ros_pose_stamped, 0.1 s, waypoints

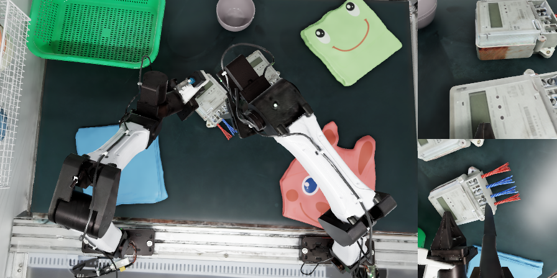R 337 0 207, 14 18 -97, -92 -35 -20, 18. L 429 97 63, 48 -67 -56, -82 -58 -2, 0. Camera 175 59 940, 13 1 -99, 4 -100 0
right_pose: {position: {x: 0.3373, y: 0.0003, z: 0.2075}, orientation: {x: -0.822, y: 0.558, z: -0.007, w: 0.114}}
right_gripper: {position: 0.0178}
left_pose: {position: {x: 0.4288, y: 0.0966, z: 0.0635}, orientation: {x: 0.783, y: -0.411, z: 0.418, w: 0.207}}
left_gripper: {position: 0.0000}

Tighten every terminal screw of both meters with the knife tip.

right_pose: {position: {x: 0.3413, y: -0.0060, z: 0.2350}, orientation: {x: -0.956, y: 0.261, z: -0.060, w: 0.119}}
right_gripper: {position: 0.0000}
left_pose: {position: {x: 0.4242, y: 0.0982, z: 0.0548}, orientation: {x: 0.793, y: -0.410, z: 0.401, w: 0.207}}
